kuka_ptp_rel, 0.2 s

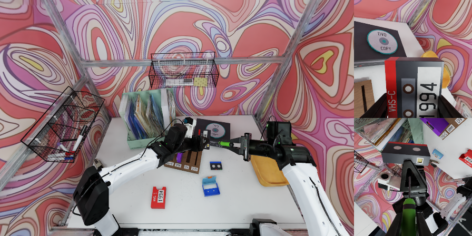R joints -3 65 70 -51 -59 95, 268 -174 327, 39 85 -35, -77 9 -63, 15. L joints -46 98 77 -4 11 -34, 345 -91 248, 49 -76 -42, -51 -64 57, 59. Camera -89 3 843, 70 3 -71, 1 -100 -3

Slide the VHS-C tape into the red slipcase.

R: GRIP(0.0)
L: PTP_REL {A1 -0.21, A2 -0.01, A3 -0.03, A4 -0.22, A5 -0.59, A6 -0.11}
L: GRIP(18.2)
